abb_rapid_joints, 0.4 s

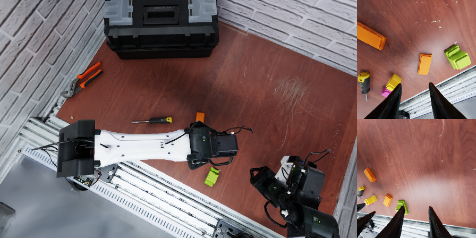R joints 8 63 42 -51 -12 27, 218 -243 97, 25 23 -94, -28 -91 -30, 44. L joints -59 114 90 -65 -1 -20, 196 -20 77, 0 -1 -100, -63 -78 1, 50. Camera 143 3 754, 20 10 -97, 44 -90 -1
T_ROB_R: MoveAbsJ [8.0,63.5,42.0,-51.3,-11.7,27.3], vmax, fine, tool0;
T_ROB_R: g_MoveTo 43.5;
T_ROB_L: MoveAbsJ [-59.2,113.5,90.4,-65.5,-0.6,-19.7], vmax, fine, tool0;
T_ROB_L: g_MoveTo 50.0;

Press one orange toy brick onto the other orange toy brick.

T_ROB_R: MoveAbsJ [7.8,62.9,42.8,-49.1,-13.3,26.8], vmax, fine, tool0;
T_ROB_R: g_MoveTo 44.4;
T_ROB_L: MoveAbsJ [-61.3,118.3,95.0,-66.1,-0.9,-18.9], vmax, fine, tool0;
T_ROB_L: g_MoveTo 51.3;
